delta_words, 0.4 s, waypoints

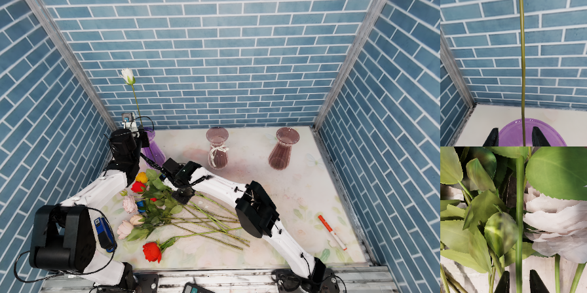R -170 790 367, -24 96 12, 48 1 88, 17. L -351 570 564, -21 16 97, 98 11 19, 29. Camera 846, -1 78 63, 100 2 0

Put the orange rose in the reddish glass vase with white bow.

R left 1 down 19 tipright 1 close 1 L right 7 up 18 near 72 tipnear 5 cw 8 open 1
